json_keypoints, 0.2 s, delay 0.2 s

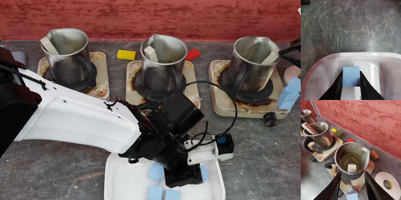R 439 -312 204, 66 54 -53, 65 -75 5, 47. L 201 -85 39, 5 -58 -81, -100 -7 -1, 29. Camera -85 29 599, 67 -2 -74, 0 -100 2
{"right": {"points": [360.7, -376.5, 267.6, 417.4, -286.8, 202.4, 461.3, -337.4, 205.4]}, "left": {"points": [195.3, -15.9, 136.4, 176.8, -87.0, 38.4, 225.5, -83.7, 39.0]}}

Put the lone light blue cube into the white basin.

{"right": {"points": [360.7, -376.4, 267.8, 417.2, -286.5, 202.4, 461.6, -337.8, 205.6]}, "left": {"points": [191.4, -11.9, 130.2, 177.7, -81.9, 32.2, 211.6, -80.4, 32.3]}}
